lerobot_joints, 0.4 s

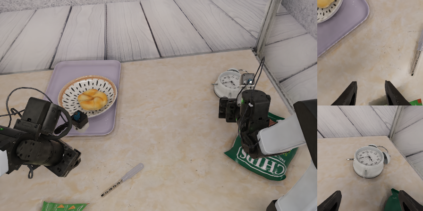R joints 1 91 23 46 15 1, 391 -341 101, 90 -25 -36, -24 -97 8, 88. L joints -26 73 46 -38 1 17, 261 175 110, 39 -20 -90, -66 -74 -12, 42. Camera -123 0 718, 65 -10 -75, -16 -99 0
{"right_j1.pos": 1.3, "right_j2.pos": 90.7, "right_j3.pos": 23.0, "right_j4.pos": 45.7, "right_j5.pos": 15.5, "right_j6.pos": 1.0, "right_grip.pos": 100, "left_j1.pos": -26.5, "left_j2.pos": 72.7, "left_j3.pos": 46.3, "left_j4.pos": -38.3, "left_j5.pos": 0.6, "left_j6.pos": 16.7, "left_grip.pos": 48}

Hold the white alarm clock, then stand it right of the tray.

{"right_j1.pos": 1.3, "right_j2.pos": 90.7, "right_j3.pos": 23.0, "right_j4.pos": 45.7, "right_j5.pos": 15.5, "right_j6.pos": 1.0, "right_grip.pos": 100, "left_j1.pos": -36.1, "left_j2.pos": 77.3, "left_j3.pos": 51.3, "left_j4.pos": -47.9, "left_j5.pos": 1.3, "left_j6.pos": 14.9, "left_grip.pos": 38}
